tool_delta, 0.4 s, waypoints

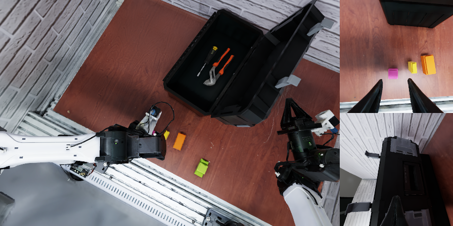R 351 527 152, -13 2 99, 0 100 -2, 0. L -78 662 84, 22 89 39, 87 1 -50, 49. Camera 754, -1 97 22, 100 1 0

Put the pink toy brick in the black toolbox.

R500500500 L484491504500502498501
